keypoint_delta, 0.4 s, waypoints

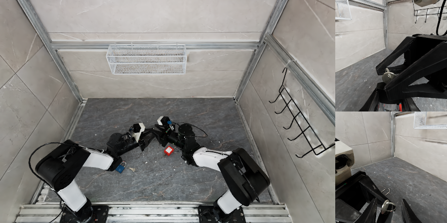R -63 667 455, -83 11 54, 55 4 84, 32. L -75 695 449, 85 0 52, 52 0 -85, 32. Camera 880, 0 76 65, 100 0 0

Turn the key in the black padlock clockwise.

R551495471497503492500503501 L494499502480501531513501476
